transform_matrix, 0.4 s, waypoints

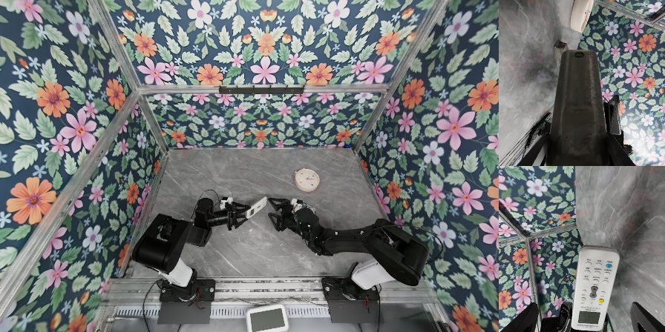R 280 -19 130, 69 68 -25, -30 -5 -95, 85. L 263 81 124, 27 -95 -15, 38 -4 93, 49. Camera -127 73 901, 64 0 -77, -1 -100 0
right matrix: 0.658 -0.304 0.689 0.280 -0.733 -0.046 0.679 -0.019 -0.174 -0.952 -0.253 0.130; gripper: 0.085
left matrix: 0.886 0.376 0.273 0.263 0.310 -0.042 -0.950 0.081 -0.345 0.926 -0.153 0.124; gripper: 0.049

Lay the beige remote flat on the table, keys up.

right matrix: 0.679 -0.260 0.686 0.280 -0.713 -0.015 0.701 -0.015 -0.172 -0.966 -0.196 0.148
left matrix: 0.926 0.269 0.265 0.269 0.275 0.001 -0.961 0.079 -0.259 0.963 -0.073 0.153; gripper: 0.006
